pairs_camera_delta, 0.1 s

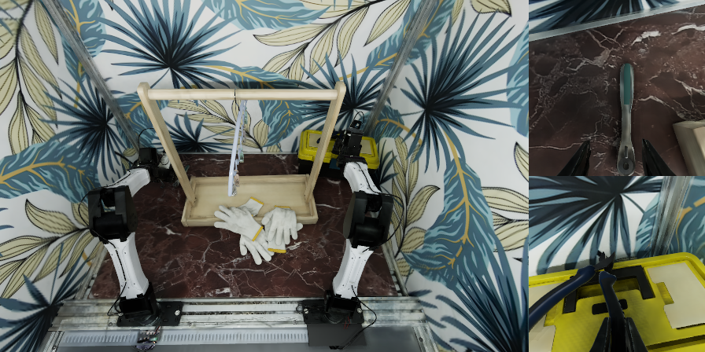R 348 -142 964, 25 -42 87, 95 30 -13, 13. L -430 -10 1046, 9 0 100, 98 19 -9, 46. Camera 888, 2 -62 -78

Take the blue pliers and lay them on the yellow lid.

R: position x=-4 y=-4 z=+1 rotation rx=+1.0 ry=-0.7 rz=-0.1 grip=-13 | L: position x=+8 y=-8 z=+4 rotation rx=+2.4 ry=+2.2 rz=+0.3 grip=-1
